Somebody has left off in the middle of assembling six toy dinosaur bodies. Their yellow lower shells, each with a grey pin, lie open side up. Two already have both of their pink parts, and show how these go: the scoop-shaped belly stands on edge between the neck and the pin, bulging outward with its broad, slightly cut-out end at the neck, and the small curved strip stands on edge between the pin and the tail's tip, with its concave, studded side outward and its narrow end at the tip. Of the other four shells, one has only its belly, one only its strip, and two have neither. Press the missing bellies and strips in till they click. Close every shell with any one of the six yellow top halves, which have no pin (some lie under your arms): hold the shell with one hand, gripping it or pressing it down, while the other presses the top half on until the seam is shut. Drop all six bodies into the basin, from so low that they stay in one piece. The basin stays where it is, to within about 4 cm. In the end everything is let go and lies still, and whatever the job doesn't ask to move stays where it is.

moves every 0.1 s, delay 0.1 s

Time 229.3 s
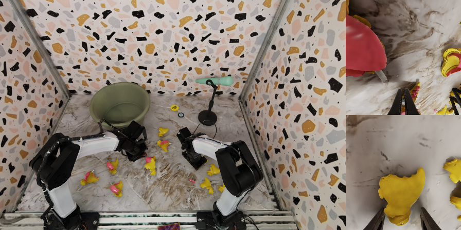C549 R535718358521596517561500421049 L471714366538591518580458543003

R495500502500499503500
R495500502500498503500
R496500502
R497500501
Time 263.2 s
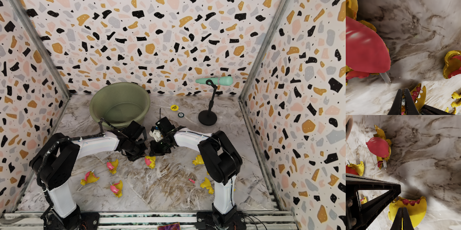C549 R475709364439579500575558533002 L471714366536591518581459543003

R505519491495501494500 L499500502
R505517490495501494500 L497501503
R506517490494501494500 L496501502
R507518489494501494500 L495502501
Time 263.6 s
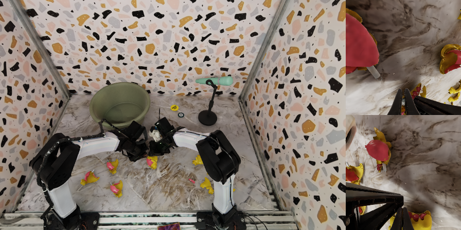C549 R474710365438579501574558534002 L473713365540590517580457542003

R507517490494501494500 L494502501
R507514490495500494500 L494502502
R508512491495500494500 L495502503
R508510491496500495500 L496501504
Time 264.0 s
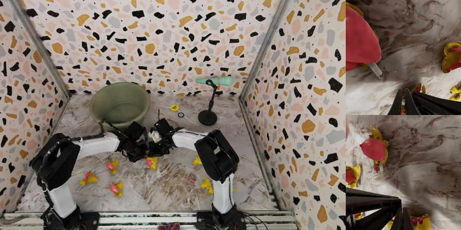C549 R474712364439580501575557533002 L473714364539591516581458542003

R507508492496500496500 L497500504
R506507492496500497500 L497500505
R505506492496500497500 L497500505
R505505492496500497500 L497500505
